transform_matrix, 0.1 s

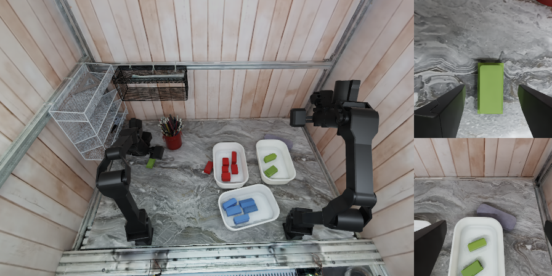R 302 -333 378, 74 0 -67, 0 -100 0, 86. L 366 334 65, 27 -5 -96, -21 -98 0, 46. Camera -199 56 875, 64 -2 -77, -3 -100 0
right matrix: 0.671 0.000 0.742 0.302 -0.001 -1.000 0.001 -0.333 0.742 -0.002 -0.671 0.378; gripper: 0.086
left matrix: 0.941 -0.206 0.268 0.366 -0.199 -0.978 -0.054 0.334 0.274 -0.003 -0.962 0.065; gripper: 0.046

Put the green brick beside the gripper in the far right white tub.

left matrix: 0.941 -0.205 0.270 0.367 -0.198 -0.979 -0.055 0.334 0.275 -0.002 -0.961 0.058
